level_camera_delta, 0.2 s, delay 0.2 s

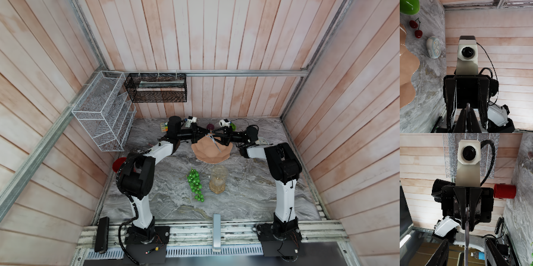R 68 661 530, -99 -14 1, -14 99 -2, 40. L 38 658 549, 96 12 24, 12 -99 2, 4. Camera 891, 0 77 63, 100 0 0

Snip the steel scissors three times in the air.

R500499503499502501499 L500500500500500500496
